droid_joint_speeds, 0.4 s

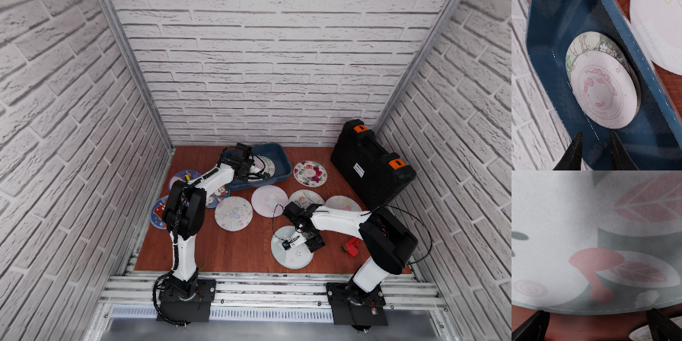R joints 44 96 50 -47 16 -72, 210 -171 15, 14 -26 -96, 90 44 1, 90. L joints -24 114 87 -23 -1 89, 488 96 126, 60 -24 -76, -71 28 -65, 27. Camera -127 59 886, 63 1 -78, 2 -100 1

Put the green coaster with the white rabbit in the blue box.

[0.29, 0.13, 0.15, -0.10, -0.05, 0.39, 0.05, 0.00, 0.00, 0.00, 0.00, 0.00, 0.00, 0.72]
